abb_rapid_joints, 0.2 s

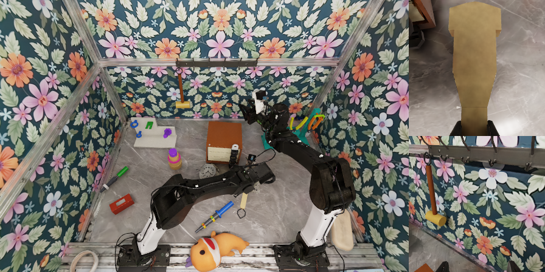R joints 14 107 80 26 -20 -3, 546 -116 310, 83 55 -2, 55 -83 5, 48. L joints -64 119 96 -40 -19 -43, 270 -122 99, 48 -23 -85, -31 -95 8, 20. Camera -119 66 889, 64 1 -77, 0 -100 -1
T_ROB_R: MoveAbsJ [13.9,106.7,80.2,26.5,-19.6,-2.7], vmax, fine, tool0;
T_ROB_R: g_MoveTo 47.6;
T_ROB_L: MoveAbsJ [-63.8,118.9,95.9,-40.0,-18.8,-43.2], vmax, fine, tool0;
T_ROB_L: g_MoveTo 19.7;

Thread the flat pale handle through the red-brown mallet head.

T_ROB_R: MoveAbsJ [16.4,101.6,70.9,35.3,-20.0,-10.2], vmax, fine, tool0;
T_ROB_R: g_MoveTo 54.7;
T_ROB_L: MoveAbsJ [-61.4,107.1,86.7,-33.8,-11.2,-49.0], vmax, fine, tool0;
T_ROB_L: g_MoveTo 0.0;
